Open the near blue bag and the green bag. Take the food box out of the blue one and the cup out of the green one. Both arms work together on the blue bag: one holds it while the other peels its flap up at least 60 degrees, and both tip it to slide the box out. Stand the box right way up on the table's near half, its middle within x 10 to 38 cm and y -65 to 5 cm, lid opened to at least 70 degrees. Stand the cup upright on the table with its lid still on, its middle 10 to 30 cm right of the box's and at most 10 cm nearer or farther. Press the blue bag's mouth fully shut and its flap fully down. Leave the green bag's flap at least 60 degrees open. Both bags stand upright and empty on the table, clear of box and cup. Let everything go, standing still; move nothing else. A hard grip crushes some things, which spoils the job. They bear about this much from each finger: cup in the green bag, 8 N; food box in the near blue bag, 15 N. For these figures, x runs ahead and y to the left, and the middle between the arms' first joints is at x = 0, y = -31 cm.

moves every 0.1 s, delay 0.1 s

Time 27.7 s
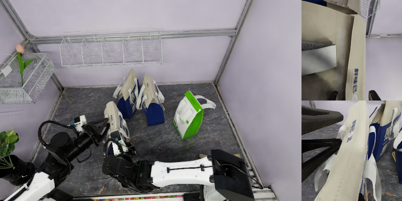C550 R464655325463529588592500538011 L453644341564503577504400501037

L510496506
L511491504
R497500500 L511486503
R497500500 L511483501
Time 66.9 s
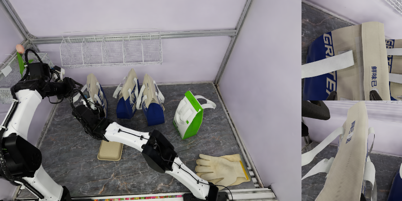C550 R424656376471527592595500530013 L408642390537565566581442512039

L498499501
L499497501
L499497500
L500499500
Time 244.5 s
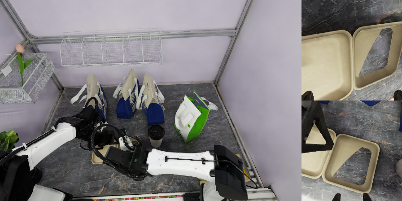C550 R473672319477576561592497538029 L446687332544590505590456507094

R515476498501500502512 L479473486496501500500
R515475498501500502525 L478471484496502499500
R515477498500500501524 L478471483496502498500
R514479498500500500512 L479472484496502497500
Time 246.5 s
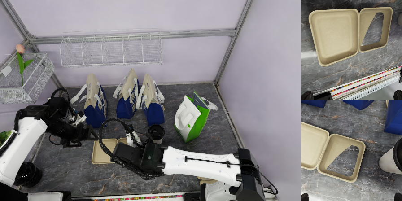C550 R482661317477576561592497539094 L430663325545589503589455507094

R503490501
R501493500
R500498500
hold
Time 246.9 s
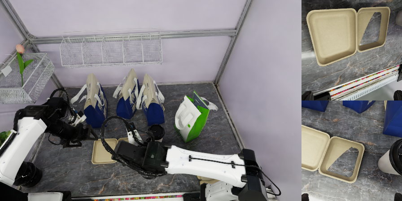C550 R483658318475575561592499538094 L430662325546589503588453507094

hold
hold
hold
hold
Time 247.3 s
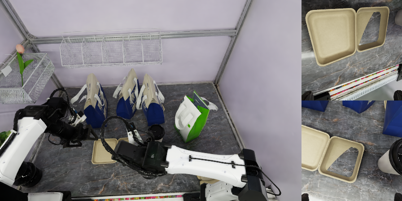C550 R483658318475575561592499538094 L430662324547588503588453507094

hold
hold
hold
hold
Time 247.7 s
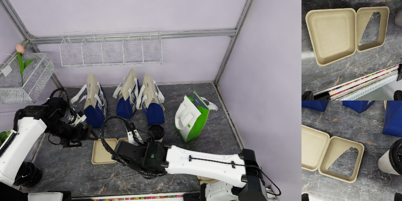C550 R483658318475575561592499538094 L430662324547588503588453507094

hold
hold
hold
hold
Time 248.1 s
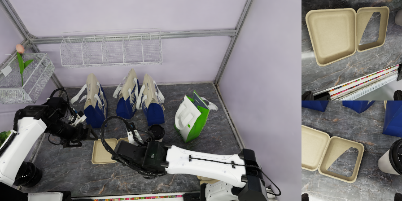C550 R483658318475575561592499538094 L430662324547588503588453507094

done
